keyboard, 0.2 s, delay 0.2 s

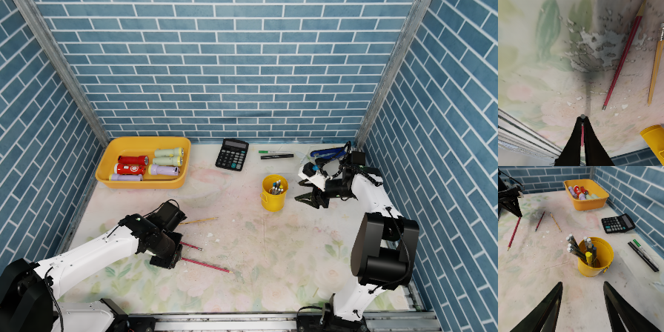R 171 720 491, -79 55 29, 32 -5 95, 57. L -222 826 315, 16 98 10, 24 -14 96, 6. Camera 888, 0 77 64, 100 0 0

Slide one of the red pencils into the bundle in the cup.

R> f3 s4 i3 L> d15 r14 w7 i4 e3 j3 x6
